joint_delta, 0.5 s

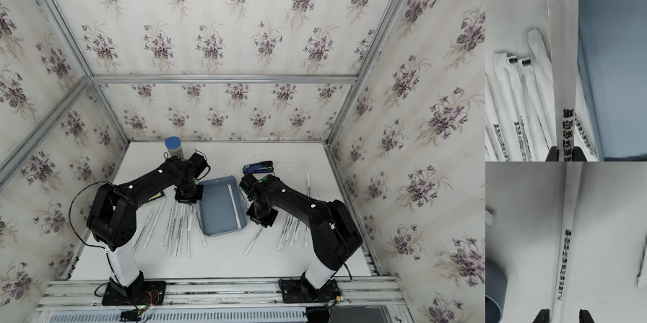R joints 35 97 68 -66 0 66, 219 -141 74, -5 -4 -100, -49 -87 6, 19. L joints -29 108 84 -66 0 -28, 306 136 82, 1 0 -100, -1 -100 0, 8. Camera -128 -52 861, 64 -2 -76, -2 -100 1

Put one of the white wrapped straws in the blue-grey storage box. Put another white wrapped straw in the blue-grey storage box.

R494482456551498547501 L424579580490504296499
